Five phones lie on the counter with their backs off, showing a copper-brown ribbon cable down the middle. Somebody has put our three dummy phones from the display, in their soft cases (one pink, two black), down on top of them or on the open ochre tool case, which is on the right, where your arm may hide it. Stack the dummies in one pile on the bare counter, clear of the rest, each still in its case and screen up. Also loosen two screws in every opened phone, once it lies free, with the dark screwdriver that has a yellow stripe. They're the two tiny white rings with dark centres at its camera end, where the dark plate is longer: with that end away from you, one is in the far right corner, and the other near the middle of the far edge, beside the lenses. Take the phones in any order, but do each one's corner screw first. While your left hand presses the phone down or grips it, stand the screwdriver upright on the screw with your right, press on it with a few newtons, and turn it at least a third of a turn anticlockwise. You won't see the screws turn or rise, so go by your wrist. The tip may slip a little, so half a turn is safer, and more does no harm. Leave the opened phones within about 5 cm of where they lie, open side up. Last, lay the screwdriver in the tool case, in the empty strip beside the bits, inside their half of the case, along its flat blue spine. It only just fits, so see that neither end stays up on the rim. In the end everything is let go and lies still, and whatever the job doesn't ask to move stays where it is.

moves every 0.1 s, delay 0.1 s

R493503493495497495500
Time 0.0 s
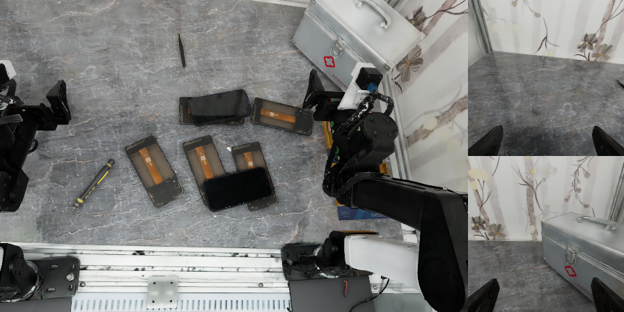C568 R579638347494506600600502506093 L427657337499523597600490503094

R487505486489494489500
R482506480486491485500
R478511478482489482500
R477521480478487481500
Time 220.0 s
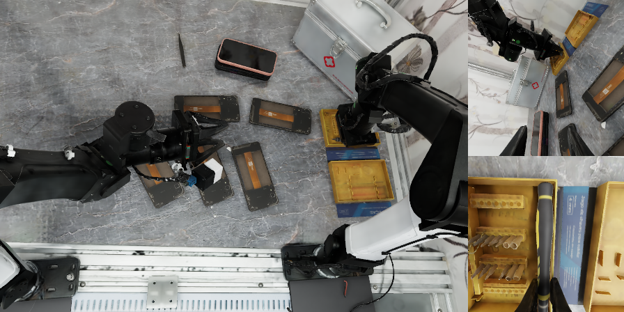C568 R602676326521598502511500401012 L522648312592520533497589454043

R500499495
R500499495
R500499495
R499499497
hold
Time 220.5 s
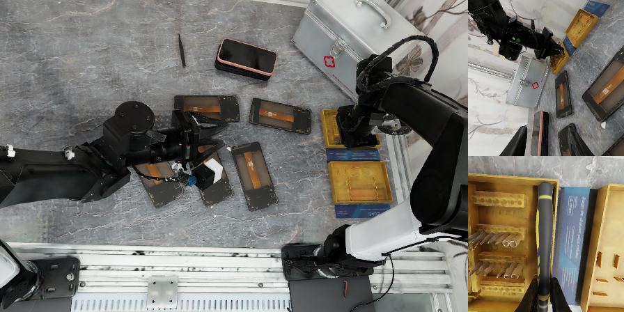C568 R602675325521598502512500401012 L522648312592520533497589454043

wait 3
R498499502500502500490
R496498504500503501490
R496499505500504500490
R497499507500504498490
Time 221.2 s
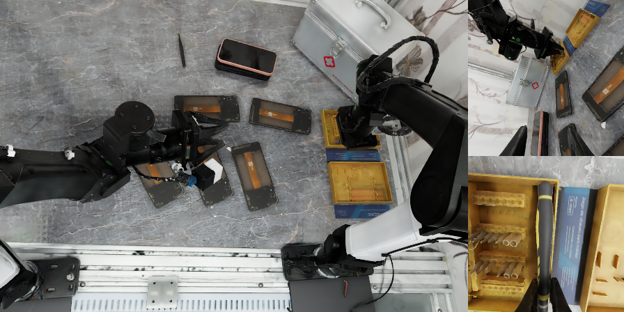C568 R602675325521598502511500401012 L522648312592520533497589454043

R497500508500503497490
R499501508500503496490
R501502507499503495490
R502503508499504494490
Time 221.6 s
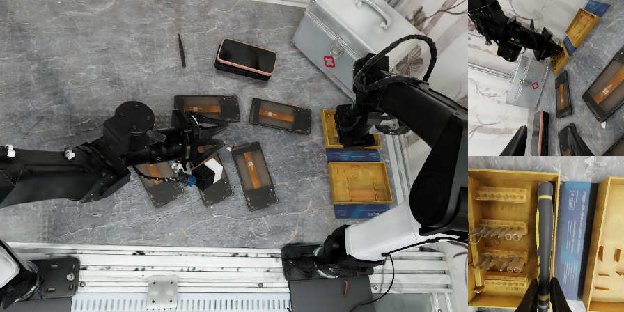C568 R601675325522598502509500400012 L522648312592520533497589454043

R503502509499504494490
R503502508499503494490
R503502508499503493490
R503502508500503493490
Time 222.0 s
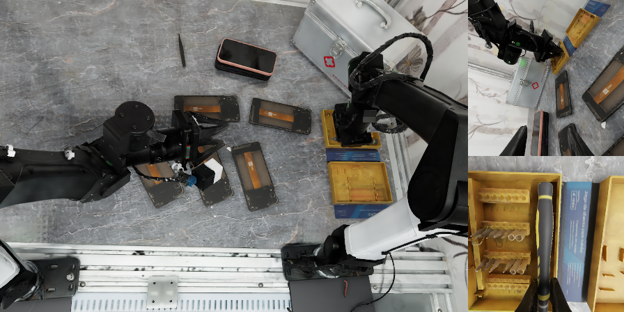C568 R601676326525597501507500400012 L522648312592520533497589454043

R503502507500503494490
R504501507500503496490
R504501507500502496490
R503501507500501497490
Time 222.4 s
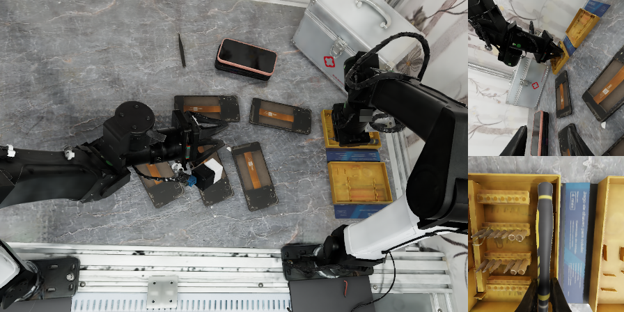C568 R601676326528596501506499400012 L522648312592520533497589454043

R503501506500501497490
R502501505
R501500503
R501500502
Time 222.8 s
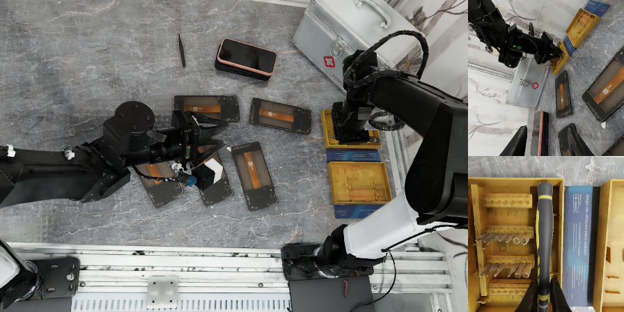C568 R601676327530595500505499400012 L522648312592520533497589454043

hold
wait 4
R501501500
R502501500
R503502500
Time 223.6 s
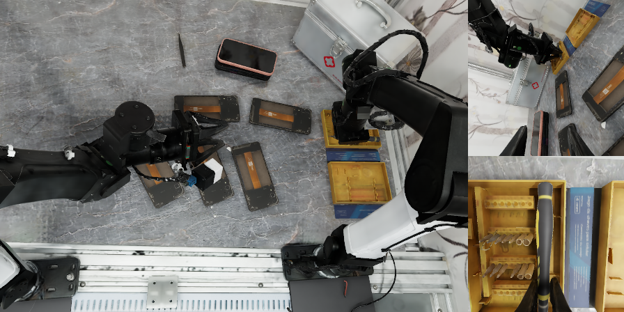C568 R601676328531595501505500400012 L522648312592520533497589454043

R504502500
R504502500499500499490
R503502499
R503502499
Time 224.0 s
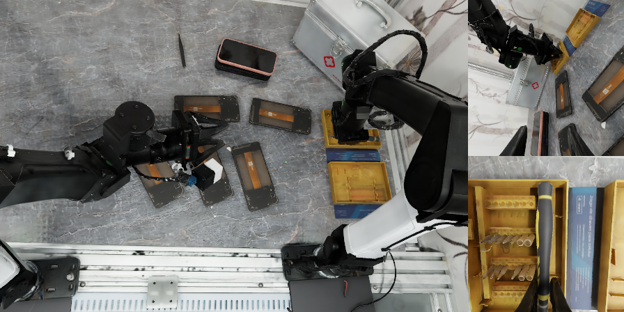C568 R602677328531595501505499400012 L522648312592520533497589454043

R503502499
R503502499
R503503499
R503502498
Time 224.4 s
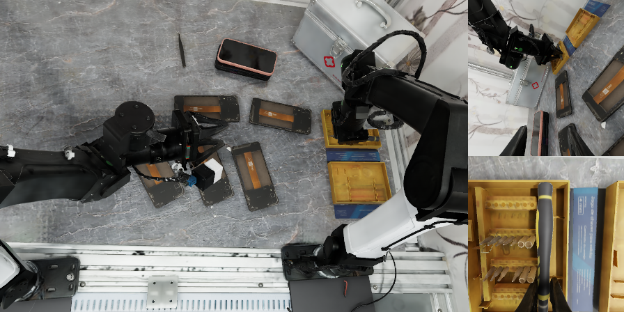C568 R602677329531595501504500400012 L522648312592520533497589454043

R503502498
R503501498
R502501498
R502501498
R502501498
R502501498
R501501498
